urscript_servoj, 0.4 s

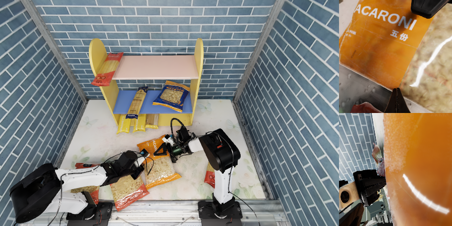R joints 25 112 48 4 -66 35, 251 -15 51, -21 91 -36, 2 -36 -93, 92. L joints -49 78 23 5 -3 0, 212 80 33, 47 -44 -77, -73 -69 -5, 0. Camera -123 -65 881, 64 -1 -77, -1 -100 0
servoj([0.4441, 1.9612, 0.8385, 0.0727, -1.1455, 0.6178]) # right
rq_move(1) # right
servoj([-0.8466, 1.3628, 0.4042, 0.0855, -0.0552, 0.0035]) # left
rq_move(255) # left

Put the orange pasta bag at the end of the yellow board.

servoj([0.5066, 1.9905, 0.8228, 0.1695, -1.1405, 0.6339]) # right
rq_move(216) # right
servoj([-0.8511, 1.4081, 0.4173, 0.0891, -0.0161, -0.0140]) # left
